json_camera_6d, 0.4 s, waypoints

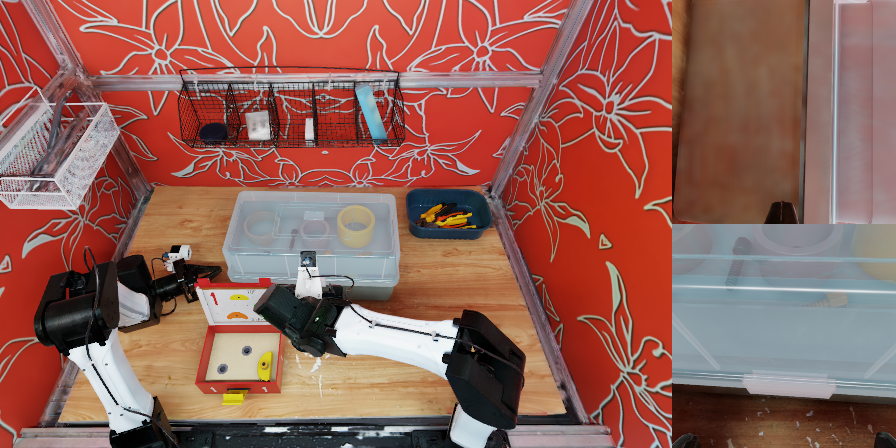R -57 143 815, -4 -26 96, 100 -1 3, 83. L -305 118 938, 88 -31 37, 7 -67 -73, 0. Camera 877, -1 -64 -76
{"right": {"position": [-0.057, 0.143, 0.815], "rotation": [0.000, -0.965, -0.263, 0.999, -0.009, 0.035], "gripper": 0.083}, "left": {"position": [-0.305, 0.118, 0.938], "rotation": [-0.478, -0.670, 0.568, 0.072, -0.674, -0.735], "gripper": 0.000}}

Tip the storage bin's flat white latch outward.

{"right": {"position": [-0.058, 0.146, 0.826], "rotation": [-0.026, -0.966, -0.256, 0.999, -0.031, 0.016], "gripper": 0.084}, "left": {"position": [-0.305, 0.118, 0.938], "rotation": [-0.477, -0.671, 0.568, 0.072, -0.674, -0.736], "gripper": 0.000}}
